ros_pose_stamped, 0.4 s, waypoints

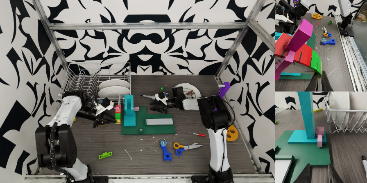R 419 -32 62, -1 96 -26, 100 1 0, 31. L 243 176 210, -6 -90 -43, -98 -1 18, 4. Camera -125 73 887, 63 -2 -78, -1 -100 1
right_pose: {position: {x: 0.4187, y: -0.0322, z: 0.0620}, orientation: {x: -0.558, y: -0.565, z: -0.428, w: 0.431}}
right_gripper: {position: 0.0312}
left_pose: {position: {x: 0.2427, y: 0.1756, z: 0.2095}, orientation: {x: 0.634, y: -0.559, z: 0.324, w: 0.425}}
left_gripper: {position: 0.0044}

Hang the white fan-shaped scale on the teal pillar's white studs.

right_gripper: {position: 0.0316}
left_pose: {position: {x: 0.2459, y: 0.1710, z: 0.2203}, orientation: {x: 0.623, y: -0.551, z: 0.347, w: 0.434}}
left_gripper: {position: 0.0000}
